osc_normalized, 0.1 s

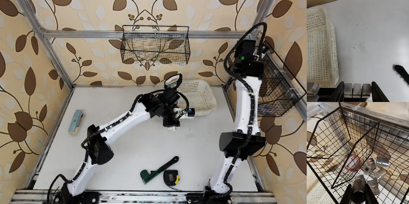R 466 -465 391, 60 -56 -57, -75 -64 -16, 19. L 321 -168 198, 17 -53 -83, -97 4 -22, 40. Camera -116 -59 889, 63 1 -78, 1 -100 -1

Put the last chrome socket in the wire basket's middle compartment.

[-0.003, 0.002, -0.003, 0.004, 0.006, 0.000, 0.99, 0.031, 0.152, -0.049, 0.116, 0.027, 0.048, 1.00]
